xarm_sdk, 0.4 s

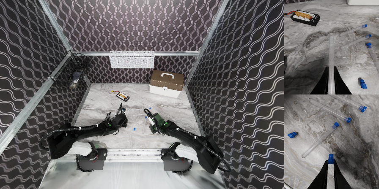R 202 -146 53, 39 27 -88, 57 -82 0, 14. L 263 89 68, 69 -23 -69, -29 -96 2, 13. Camera -135 -57 891, 63 0 -78, 0 -100 0
right.set_servo_cartesian([202.2, -146.0, 53.2, 180.0, -28.1, 34.8])
right.set_gripper_position(126)
left.set_servo_cartesian([262.6, 89.1, 68.4, 178.1, -46.3, -15.6])
left.set_gripper_position(121)

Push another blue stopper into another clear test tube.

right.set_servo_cartesian([223.9, -105.7, 61.0, 180.0, -30.0, 55.9])
right.set_gripper_position(0)
left.set_servo_cartesian([254.5, 100.7, 71.2, 179.7, -45.0, -39.7])
left.set_gripper_position(0)
